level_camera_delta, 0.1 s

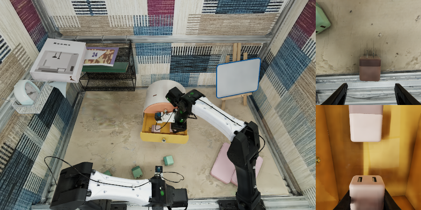R 86 741 460, -19 98 7, 9 -6 99, 41. L 3 823 167, 1 97 25, 100 -1 -4, 72. Camera 885, 0 77 63, 100 0 0

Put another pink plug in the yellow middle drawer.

R499490500501500503489 L499501504502501501501
